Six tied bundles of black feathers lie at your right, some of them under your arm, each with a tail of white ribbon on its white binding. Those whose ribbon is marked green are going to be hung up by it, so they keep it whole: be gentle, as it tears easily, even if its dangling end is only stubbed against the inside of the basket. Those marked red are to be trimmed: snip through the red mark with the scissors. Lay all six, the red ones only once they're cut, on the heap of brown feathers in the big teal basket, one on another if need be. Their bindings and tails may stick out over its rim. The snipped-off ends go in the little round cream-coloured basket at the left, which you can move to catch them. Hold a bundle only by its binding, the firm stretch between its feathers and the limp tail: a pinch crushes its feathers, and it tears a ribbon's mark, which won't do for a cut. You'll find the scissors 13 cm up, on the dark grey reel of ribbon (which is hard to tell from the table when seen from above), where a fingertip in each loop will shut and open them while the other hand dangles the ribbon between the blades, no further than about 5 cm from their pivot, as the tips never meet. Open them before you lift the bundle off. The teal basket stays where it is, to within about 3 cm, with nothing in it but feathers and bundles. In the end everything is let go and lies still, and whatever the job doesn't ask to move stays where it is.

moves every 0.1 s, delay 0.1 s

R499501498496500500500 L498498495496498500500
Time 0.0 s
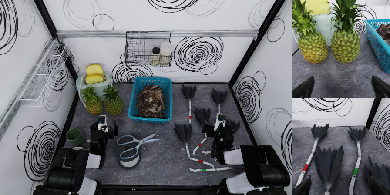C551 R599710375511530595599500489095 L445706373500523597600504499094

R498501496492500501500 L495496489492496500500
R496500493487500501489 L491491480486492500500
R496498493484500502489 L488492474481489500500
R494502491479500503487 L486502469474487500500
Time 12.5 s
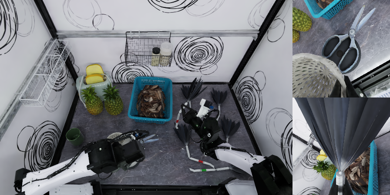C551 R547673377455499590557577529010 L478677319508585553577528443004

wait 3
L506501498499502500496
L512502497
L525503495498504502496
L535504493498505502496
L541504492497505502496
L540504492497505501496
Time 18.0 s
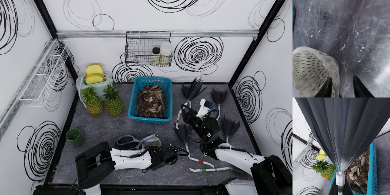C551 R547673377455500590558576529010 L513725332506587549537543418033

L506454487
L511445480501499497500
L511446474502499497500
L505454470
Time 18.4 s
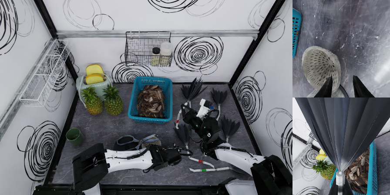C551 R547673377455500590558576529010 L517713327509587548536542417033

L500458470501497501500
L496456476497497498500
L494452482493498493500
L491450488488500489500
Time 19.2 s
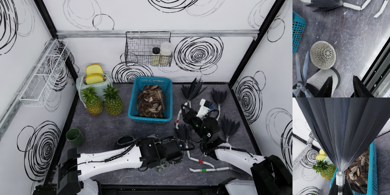C551 R547673377455500590558576529010 L515691319522592531541520411033

L468481503491507490507
L464490505494508492509
L463495506496508493506
L466495508497508492508
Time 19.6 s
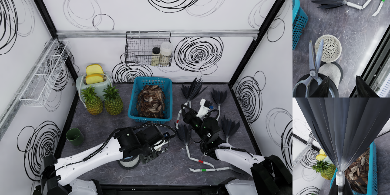C551 R547673377455500590558576529010 L503687323530592524541511409045

L468494509498508491505
L469493509498508491508
L473492508499509491505
L483493503499509492500
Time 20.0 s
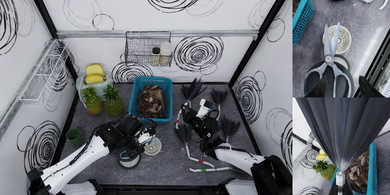C551 R547673377455500590558576529010 L490687330536591522542506409055

L487494499499510493505
L489495497499509494505
L488495498499507494500
L490494497500506494500
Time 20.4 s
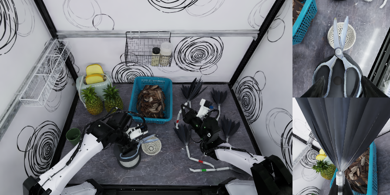C551 R547673377455500590558576529010 L485687332540590520538503408059

L493494496500506495500
L496494495500505495500
L497495495499505496500
L496495496499504496500
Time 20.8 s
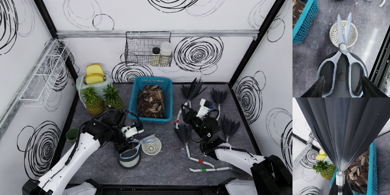C551 R547673377455500590558576529010 L481686334543588518536502407059

L495495496499504496500
L495495497499503496500
L498495496500503496500
L501495495500503496500
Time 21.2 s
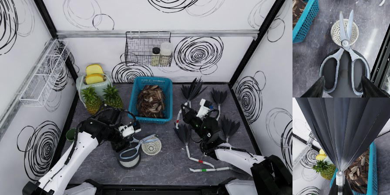C551 R547673377455500590558576529010 L479686335544588518536501407059

L503495494500503497500
L503495494499503497500
L503495494499502497500
L503495495499502497500
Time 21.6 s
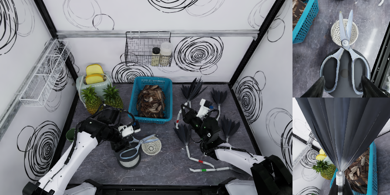C551 R547673377455500590558576529010 L479686334545588517534501406059

L502495496
L502496498
L501496499
L501496500
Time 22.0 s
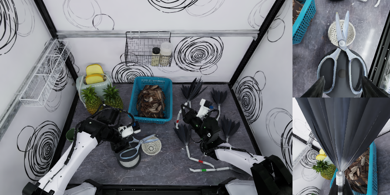C551 R547673377455500590558576529010 L480686333547587515533499406059

L500497500
L500498501
L500498501
L500498502
L500498502
hold
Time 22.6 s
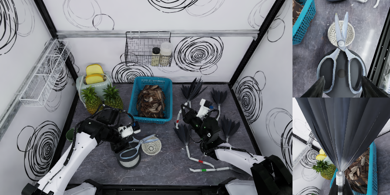C551 R547673377455500590558576529010 L480685333547587515533499406059

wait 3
L501508501501500499500
L501514501
L502524502501500498500
L503530503501500497500
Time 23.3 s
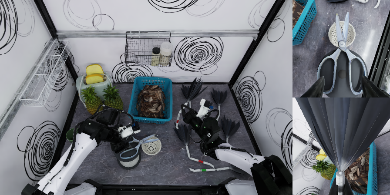C551 R547673377455500590558576529010 L479688333547587516533499406059

L505527504502500497500
L506520506502500497500
L507515507503500497500
L508515506502500498500
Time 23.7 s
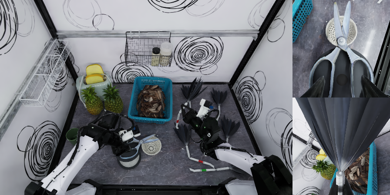C551 R547673377455500590558576529010 L480695334549586516533499406059

L507517503
L507518502
R495500496 L506515501
R491500491 L505512500
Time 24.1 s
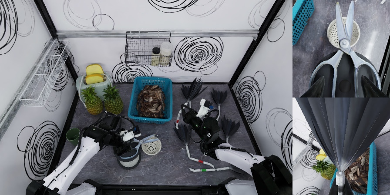C551 R547673377455500590558576529010 L481698335550585518533501406060

R483501481 L504509500
R478503474 L503509500
R477508470498503499491 L502509499498500500511
R479514471497505498491 L501508498498500500511
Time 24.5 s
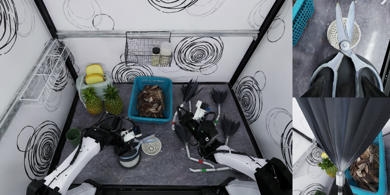C551 R538670369451496587555576534010 L482699335550585518533500406065

R480517475496506498491 L501504499499500500516
R480519478496507497491 L501501500500500500511
R478520481496507497491 L501500500500500500518
R475521484497507496491 L500500500500500500513
